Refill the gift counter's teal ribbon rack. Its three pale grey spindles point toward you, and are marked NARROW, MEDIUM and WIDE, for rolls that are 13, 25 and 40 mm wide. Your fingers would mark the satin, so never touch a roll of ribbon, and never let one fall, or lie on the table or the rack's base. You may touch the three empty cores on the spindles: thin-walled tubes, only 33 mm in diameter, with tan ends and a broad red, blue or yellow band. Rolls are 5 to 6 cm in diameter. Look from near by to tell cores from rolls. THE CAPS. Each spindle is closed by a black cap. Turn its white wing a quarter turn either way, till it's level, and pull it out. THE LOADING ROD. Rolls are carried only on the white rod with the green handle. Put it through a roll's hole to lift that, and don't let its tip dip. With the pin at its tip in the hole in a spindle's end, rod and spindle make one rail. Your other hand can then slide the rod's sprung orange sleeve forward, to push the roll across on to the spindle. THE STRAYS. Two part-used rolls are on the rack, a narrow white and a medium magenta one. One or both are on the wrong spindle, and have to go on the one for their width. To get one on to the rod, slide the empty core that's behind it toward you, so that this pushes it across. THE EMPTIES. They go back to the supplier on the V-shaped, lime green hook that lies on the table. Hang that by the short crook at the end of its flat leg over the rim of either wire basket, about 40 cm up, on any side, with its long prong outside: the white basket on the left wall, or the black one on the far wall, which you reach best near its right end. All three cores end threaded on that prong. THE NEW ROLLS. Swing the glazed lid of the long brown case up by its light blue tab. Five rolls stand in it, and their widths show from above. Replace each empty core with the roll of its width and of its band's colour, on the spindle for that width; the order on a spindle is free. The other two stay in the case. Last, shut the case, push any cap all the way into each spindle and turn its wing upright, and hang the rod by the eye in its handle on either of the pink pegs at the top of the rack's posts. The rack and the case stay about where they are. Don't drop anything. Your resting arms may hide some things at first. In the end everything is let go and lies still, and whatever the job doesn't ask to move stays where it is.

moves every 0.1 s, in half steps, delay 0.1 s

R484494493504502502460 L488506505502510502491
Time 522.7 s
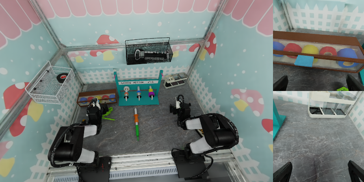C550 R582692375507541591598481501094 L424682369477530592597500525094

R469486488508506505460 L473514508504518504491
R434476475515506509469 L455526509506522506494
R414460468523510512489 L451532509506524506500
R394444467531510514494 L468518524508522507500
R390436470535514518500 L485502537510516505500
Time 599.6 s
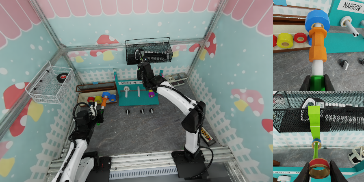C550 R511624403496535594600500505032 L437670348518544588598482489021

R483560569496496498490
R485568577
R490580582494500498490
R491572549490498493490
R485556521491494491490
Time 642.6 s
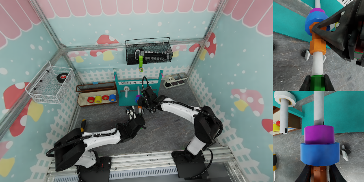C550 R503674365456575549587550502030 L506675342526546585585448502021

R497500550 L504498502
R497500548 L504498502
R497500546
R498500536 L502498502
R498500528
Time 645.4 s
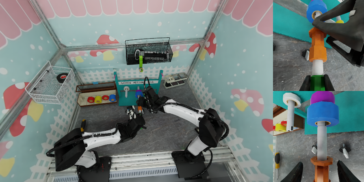C550 R505669362453572551585552504058 L506675342526546585586449502021

R576478441492496493500 L496502444504494496490
R591502466495498492500 L488496437504496498490
R593516484497498490500 L476492440500496500490
R578522499511502485500 L439490460497492508490
R558516506527504482500 L410496474495490518490
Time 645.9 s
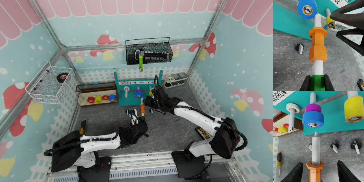C550 R518663360455571555585552502058 L510671334531542585584446496021

R539508519552510475500 L379496482492490528490
R530500532570518471500 L363496485492492534490
R522494538580522469500 L347492482489494539490
R521488542582524469500 L339492477485498543490
R523482542580524473500 L335502477483502547490
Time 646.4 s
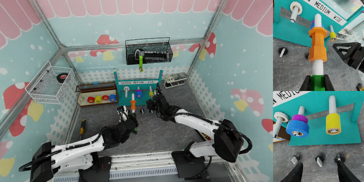C550 R524669364470556577593536510058 L492657334525541588585448499021

R523484540574524475500 L335508477481504549490
R522486530568522477500 L347516478481506547490
R518480523563520480500 L363520479481510543490
R515480517557516482500 L381536478481512539490
R515480513553516484500 L397546481482514535490
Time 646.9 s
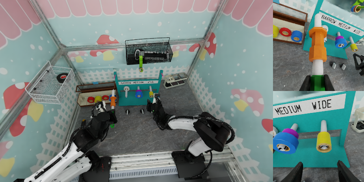C550 R527673372488525596598515509058 L459649336510545589593465507021

R514484507545512485500 L413558482482516531490
R512488501539510487500 L423568487482516529490
R510492497529506490500 L429588489482516527490
R508500495519504491500 L434604494482516525490
R507498490511502493500 L444614498487514521490
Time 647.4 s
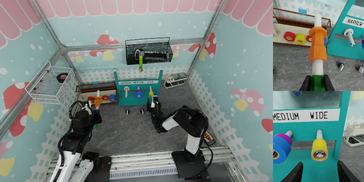C550 R529674376495502600600504504058 L434653336496549587598483514021

R505500488504500494500 L456614505491514519490
R503502488 L467612508495514516490
R503510488498500494500 L469608510499512514490
R503514488496498494500 L475598510499510512490
R503516488494498494500 L479588513501508508490
